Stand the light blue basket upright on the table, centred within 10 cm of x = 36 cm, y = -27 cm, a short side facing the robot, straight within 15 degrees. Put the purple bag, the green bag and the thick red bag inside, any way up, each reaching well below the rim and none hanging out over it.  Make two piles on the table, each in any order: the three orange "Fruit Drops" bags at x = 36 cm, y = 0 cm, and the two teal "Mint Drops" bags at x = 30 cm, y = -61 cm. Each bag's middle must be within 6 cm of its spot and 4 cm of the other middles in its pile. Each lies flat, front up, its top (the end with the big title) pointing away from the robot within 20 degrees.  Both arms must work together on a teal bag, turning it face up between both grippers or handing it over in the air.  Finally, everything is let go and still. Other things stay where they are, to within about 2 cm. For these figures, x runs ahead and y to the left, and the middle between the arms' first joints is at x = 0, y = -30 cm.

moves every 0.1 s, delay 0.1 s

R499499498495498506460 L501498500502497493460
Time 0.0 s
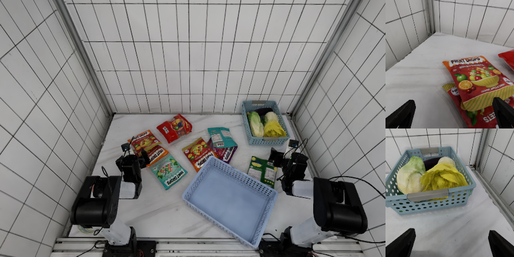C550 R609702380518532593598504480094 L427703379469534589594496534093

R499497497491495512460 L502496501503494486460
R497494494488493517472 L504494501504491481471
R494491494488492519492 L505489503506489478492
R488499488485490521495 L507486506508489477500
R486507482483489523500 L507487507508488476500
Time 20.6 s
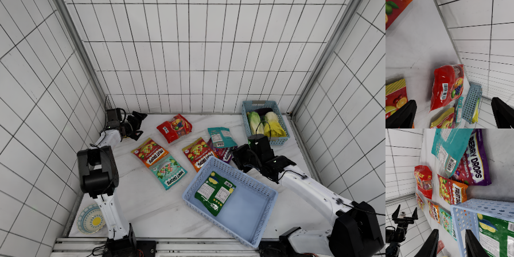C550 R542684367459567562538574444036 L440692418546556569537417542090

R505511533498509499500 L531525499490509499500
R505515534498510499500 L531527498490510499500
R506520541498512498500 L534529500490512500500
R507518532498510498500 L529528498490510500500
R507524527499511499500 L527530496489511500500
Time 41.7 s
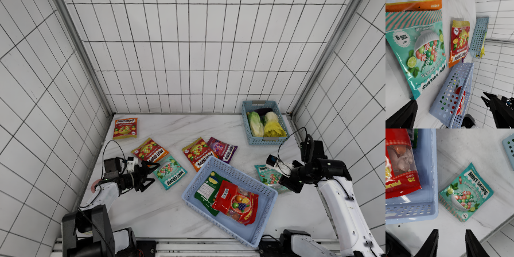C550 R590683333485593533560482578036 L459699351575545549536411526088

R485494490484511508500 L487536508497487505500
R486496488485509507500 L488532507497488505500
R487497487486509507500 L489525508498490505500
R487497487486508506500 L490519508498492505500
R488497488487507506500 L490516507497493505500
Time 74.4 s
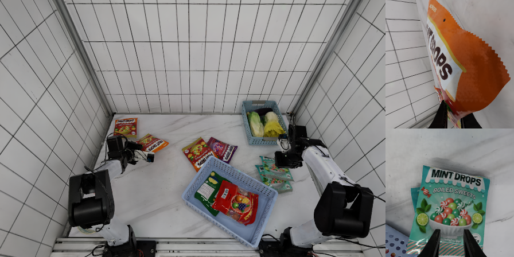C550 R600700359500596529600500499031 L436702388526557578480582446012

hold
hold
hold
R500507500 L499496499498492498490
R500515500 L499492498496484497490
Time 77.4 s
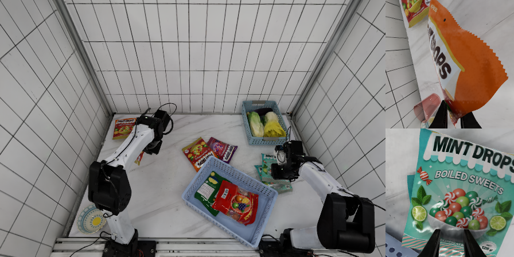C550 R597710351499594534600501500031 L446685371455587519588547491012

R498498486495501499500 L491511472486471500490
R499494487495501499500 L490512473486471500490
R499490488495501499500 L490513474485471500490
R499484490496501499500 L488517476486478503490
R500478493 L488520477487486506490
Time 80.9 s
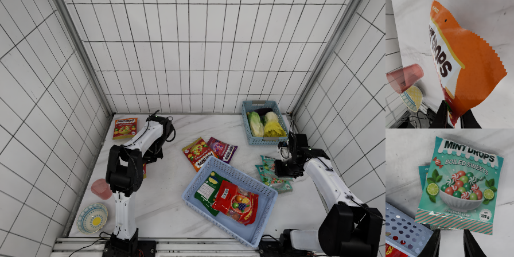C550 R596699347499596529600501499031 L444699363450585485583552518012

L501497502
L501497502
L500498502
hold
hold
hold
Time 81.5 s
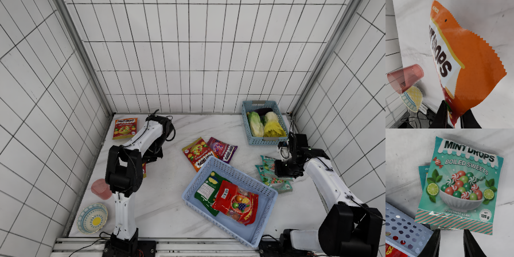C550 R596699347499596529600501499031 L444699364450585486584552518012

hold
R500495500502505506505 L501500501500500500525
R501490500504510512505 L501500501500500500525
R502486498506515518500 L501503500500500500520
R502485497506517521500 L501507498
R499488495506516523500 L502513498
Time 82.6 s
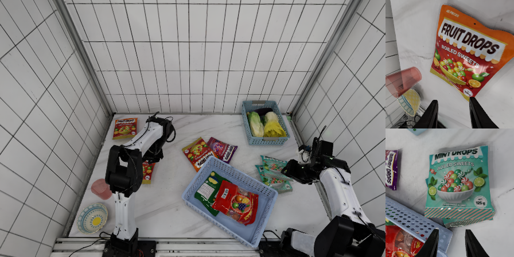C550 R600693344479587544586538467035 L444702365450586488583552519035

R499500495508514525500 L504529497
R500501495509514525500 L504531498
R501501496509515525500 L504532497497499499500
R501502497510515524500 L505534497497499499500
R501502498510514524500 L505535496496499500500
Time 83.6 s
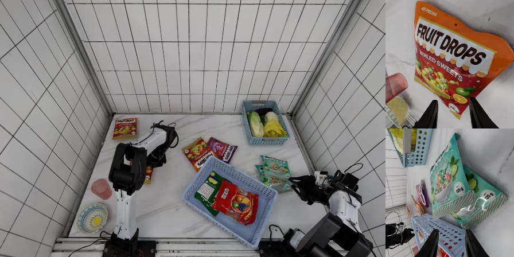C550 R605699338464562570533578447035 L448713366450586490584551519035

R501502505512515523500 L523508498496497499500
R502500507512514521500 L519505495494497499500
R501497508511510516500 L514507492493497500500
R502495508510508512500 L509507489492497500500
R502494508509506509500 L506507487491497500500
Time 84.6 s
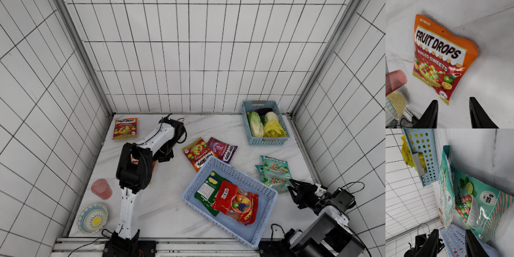C550 R606703340469543585494588454035 L455705369450586492584551521035

R499498502505502505500 L505511490493498499500
R500495503504501503500 L505513490493498499500
R499496502504500502500 L505515490493498499500
R498496501503499502500 L504515490493498500500
R498497500503499501500 L504515490493498500500
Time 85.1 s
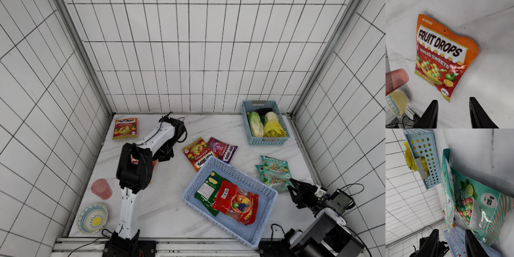C550 R606703341470540587489589456035 L456704369450586492584551521035

R498498499502499501500 L504515491493498500500
R498499499 L504514492494498499500
L502511494495498500500
L501505497
L500502498
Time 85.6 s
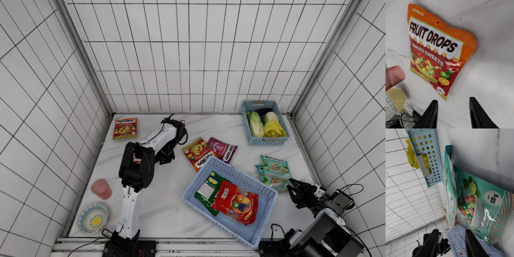C550 R606703341469538587489590457035 L457708367450586486583552519035

hold
hold
hold
hold
hold
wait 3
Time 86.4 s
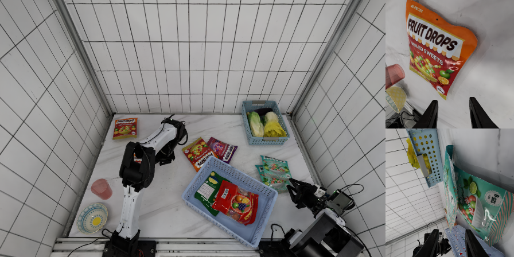C550 R606702340469538587489590457035 L457708367450586485583552519035

hold
R498504506
R495506511
R495508515
R498507516
R503505516500503498500
R506502513501503498500
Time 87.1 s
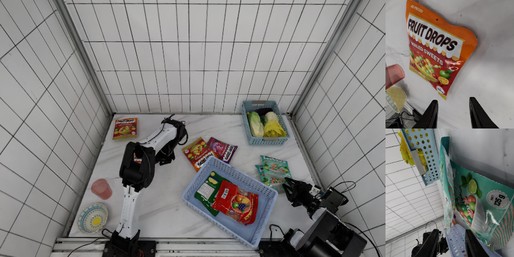C550 R602705344466538586489589456035 L457708367450586485583552519035

R505502511501503498500
R504503511500503498500
R501504511
R502505511
R503504510
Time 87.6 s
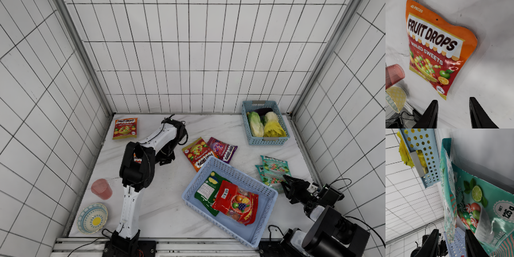C550 R602706347467537587489590457035 L457708367450585485583552519035

R504503508
R504501506
R504501504
R503502503
R502502503
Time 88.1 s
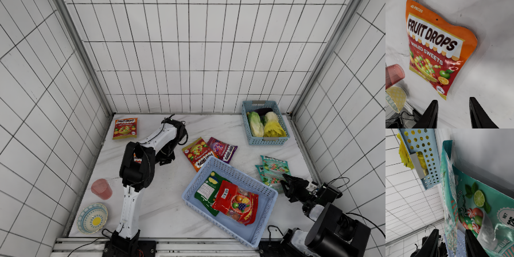C550 R602706348468537587489590457035 L457708367450585485583552519035

R502502502
R502502502
R502502501
hold
hold
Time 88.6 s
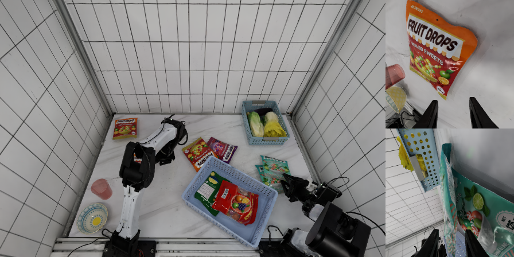C550 R603707349469538587489590457035 L457708367450585485583552519035

hold
hold
R499500500501500500465
R499499500500500500465
R500499500500500500485
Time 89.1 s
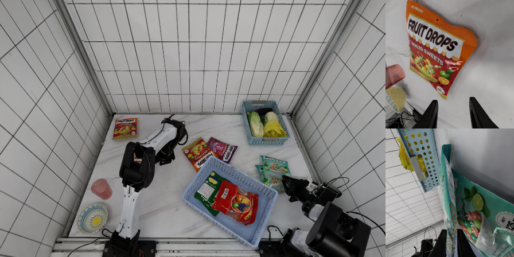C550 R603707349470538587489590457007 L457708367450585485583552519035

R500499500500499501494
R499497499503498500494
R499496498507496498494
R498494496514492496494
R496491494520488494494
R496489490519486494494
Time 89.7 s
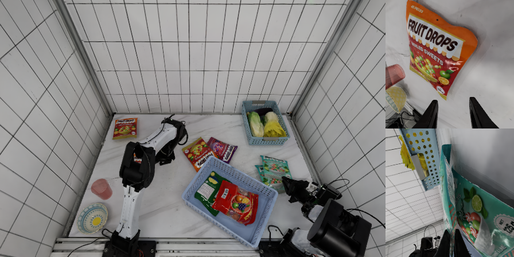C550 R603708348467533589491592463007 L457708367450585485583552519035

R495487487516484493494
R494487485511484494494
R493488485506485496494
R493488487504487498494
R491490486502488500494
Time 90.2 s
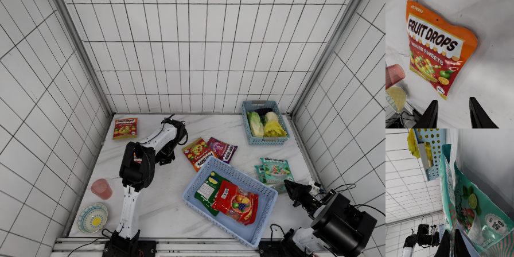C550 R604707343458529586502595469007 L457708367450585485583552519035

R490492487502490502494
R490495490502492503494
R491498492503494504494
R492500494502495505494
R494499495502497504494
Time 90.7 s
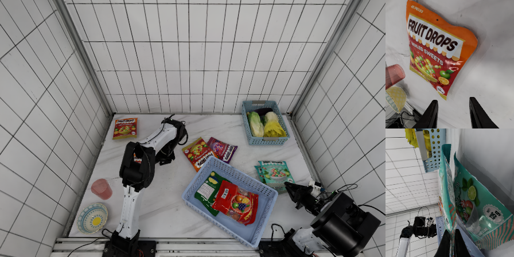C550 R603707341453529583506595470007 L457708367450585485583552519035

R495498496501498504494
R495498496500499504494
R496498497500499505494
R496498497500499505494
R496498497500499505494
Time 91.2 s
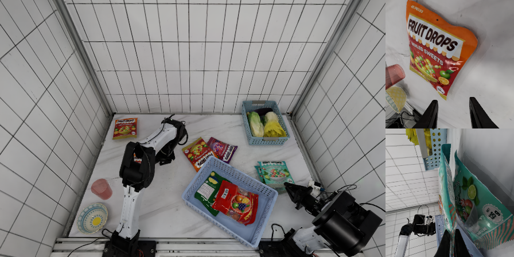C550 R603707340452528583506595471007 L457708367450585485583552519035

R497497498500499504494
R498497499
R499498500
R500498500
R501498501
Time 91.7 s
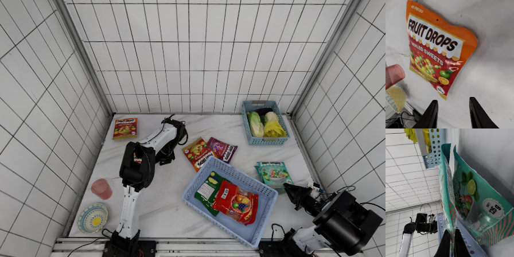C550 R602707339450527582503595470007 L457708367450585485583552519035

R501498501
R501498501
R501498501
R501498501
R501498501
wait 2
R500500501501500500526
R500501501501500500526
R504502495500500499519
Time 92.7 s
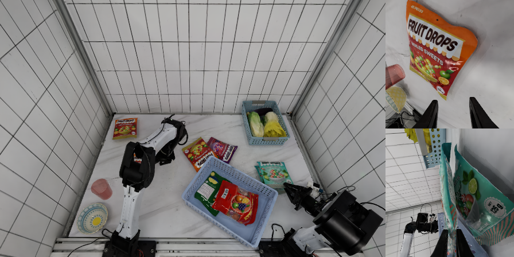C550 R602707340450526583502596471032 L457708367450585485583552519035

R508504489
R512503482
R509503476
R501488476495499493500
R493472479491499487500
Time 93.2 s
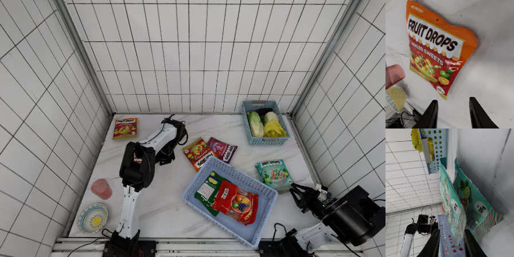C550 R610706335455526585503596472032 L457708367450585485583552519035

R485457486489495483500
R484453493486493485500
R475468502483491493500
R466484508481491499500
R463494511482492501500
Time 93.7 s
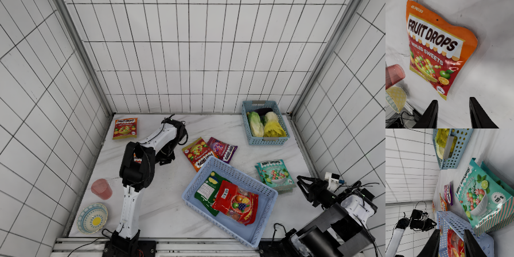C550 R601685337450539577528592471032 L457708367450585485583552519035

R468500517484495500500
R474502523487498497500
R476503527489499494500
R479506530491501493500
R481508533493502492500
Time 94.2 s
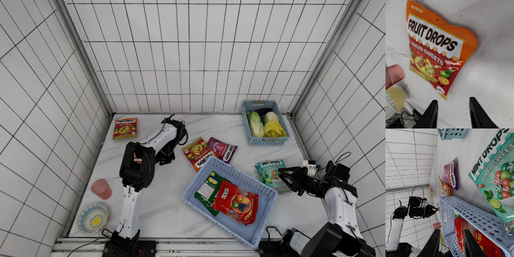C550 R586684343439547564531588465032 L457708367450585485583552519035

R482508536495503491500
R482511538496503491500
R482511540498503491500
R483511542500503491500
R482512542501503491500
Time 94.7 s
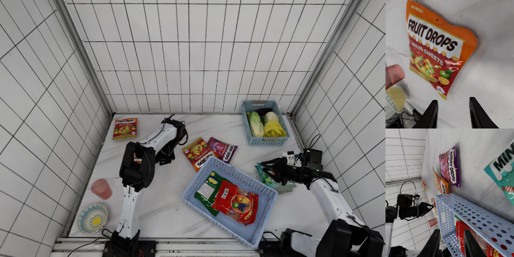C550 R572689353435555553538583461032 L457708367450585485583552519035

R482512542501503491500
R481513542502502491500
R481515541503502491500
R481518540503501491500
R481520539503500492500
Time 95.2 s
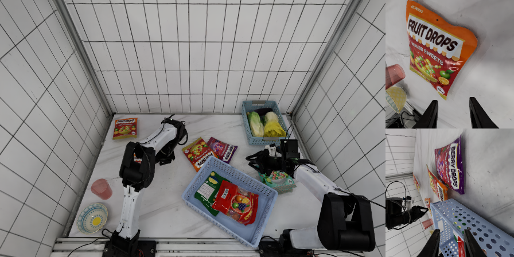C550 R560696363434560545546579460032 L457708367450585485583552519035

R483525537503499492500
R486527534503499492500
R488528529503499492500
R492521524504499492500
R497518520505499492500
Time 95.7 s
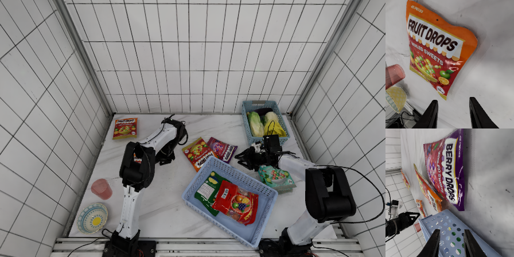C550 R552707371433565537551576460032 L457708367450585485583552519035

R500516517506500493500
R502517515505500493500
R502517513505500493500
R502515512505500493500
R502511512505501494500
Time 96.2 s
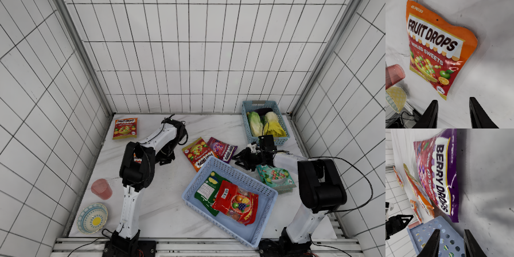C550 R551713373433566534554575462032 L457708367450585485583552519035

R502510512505501494500
R502510512505502494500
R502511512505502494500
R502511511505503495500
R503509511505503495500
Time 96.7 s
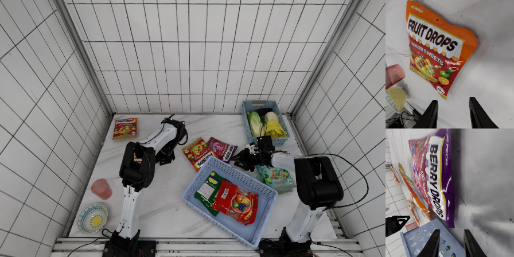C550 R550716374433566534555575463032 L457708367450585485583552519035

R504507509504503494500
R504507507503503494500
R504507507503503494500
R504507507503503494500
R504507506502503495500
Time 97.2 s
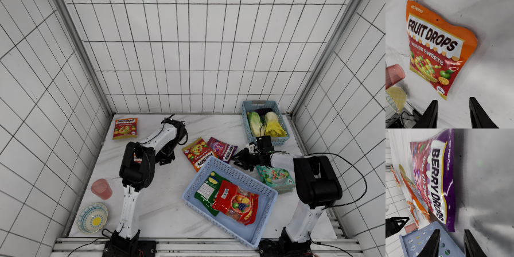C550 R550716375434566536556575465032 L457708367450585485583552519035

R504506504501502496500
R503504502
R502502501
hold
hold
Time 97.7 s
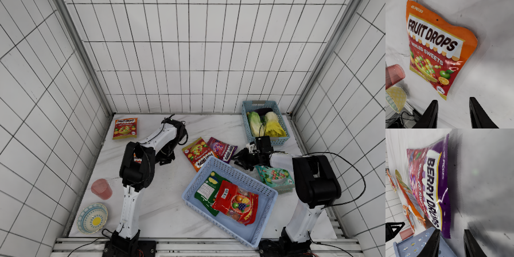C550 R551718376438568538558573464032 L457708367450585485583552519035

hold
hold
R496500501500500501514
R492500502500500501514
R487500505500500501508
R485501506
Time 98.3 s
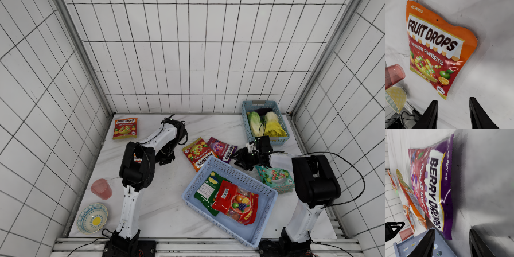C550 R549717377437567538558574466045 L457708367450585485583552519035

R490501506
R492501506
R493501506498502500500
R492501506498502500500
R494501504
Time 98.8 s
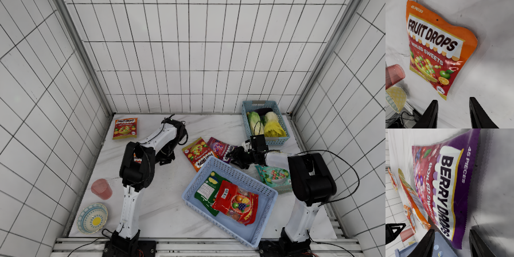C550 R545717379436567538559574467045 L457708367450585485583552519035

R495501504498502500500
R495501505498502500500
R493501506498502500500
R492501505
R495501503
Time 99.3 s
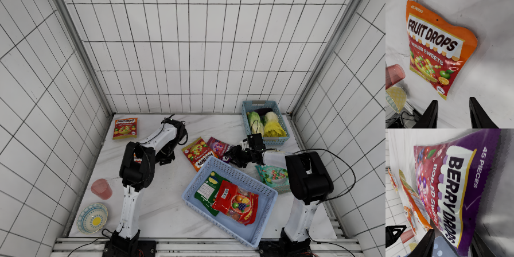C550 R543717381437568538559574467045 L457708367450585485583552519035

R497501502
R498501501
R498501501
R499501501
R499501501
hold
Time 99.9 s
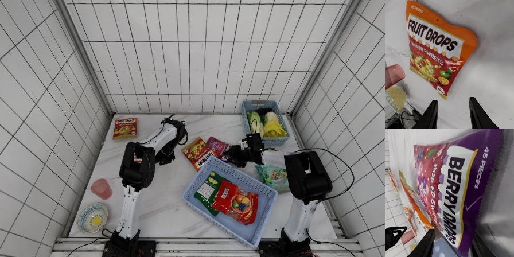C550 R542717381437568538558574466045 L457708367450585485583552519035

hold
hold
hold
R500502499
hold
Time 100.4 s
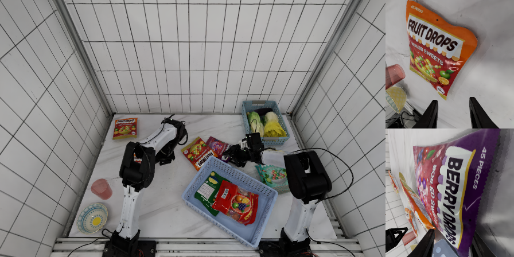C550 R542717382437568538558574465045 L457708367450585485583552519035

hold
R500501499499500500460 L500496501503508500511
R500500499499500500460 L501493501505516500511
R501496499501500500474 L502490502507523501506
R504498497500501500481 L503482506510526500500
R517494489500501500481 L505479512513527499500
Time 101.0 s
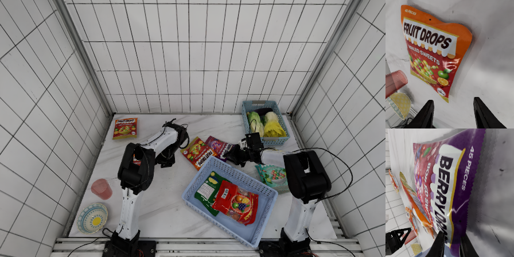C550 R541717382436567537558574465020 L457708365447585495585553505046

R529489482500501500481 L505481513513528500500
R527490481 L504487512510520500500
R532485479 L506488513510520500500
R532481477 L507487514510522500500
R533472474 L508486511511523500500
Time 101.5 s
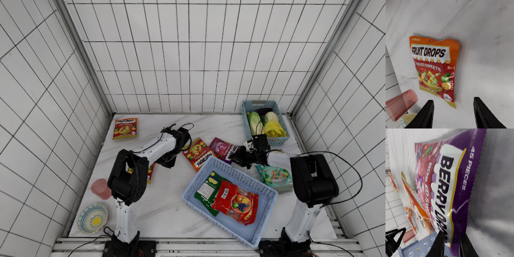C550 R550716377438569538558573463019 L459705366449584517583553485046

R533463474 L510483513512523499500
R525461478502497502490 L510484514511520499500
R515458480500497502484 L510486514511519499500
R513466480495499500491 L510488513510519499500
R509465482494499500493 L511487512510519499500
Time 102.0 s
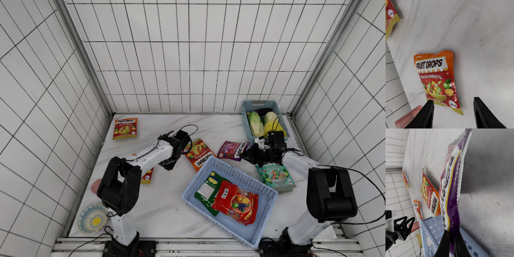C550 R559701373436565540557576468008 L461703367455583534577555467046

R506458483496500501493 L512485513511519499500
R503448487500499502494 L513485514511519498500
R501440491504499502494 L513486514511519498500
R500435493506499503494 L514486514511519498500
R498435491507499504494 L516486514511519497500
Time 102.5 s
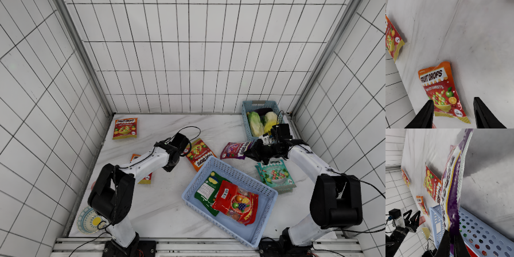C550 R560688370436568536557573462007 L464702369463580548567559454046

R498437489506498504494 L517486513511520497500
R496438486505498505494 L519486514511520496500
R495437485505498505494 L519486514511520495500
R494437482505498506494 L520486514511520495500
R491436479506498507494 L520486514511521495500
